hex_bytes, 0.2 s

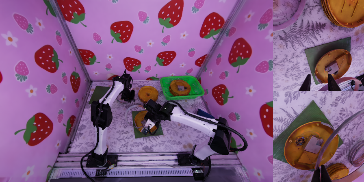R 81 727 332, -30 94 18, -79 -35 50, 3. L -36 725 505, 34 94 1, 94 -33 -4, 27. Camera 874, 0 77 64, 100 0 0

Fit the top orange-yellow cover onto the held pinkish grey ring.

7DA7906A27E97C28DFFC58B58968957F88A8640B3E
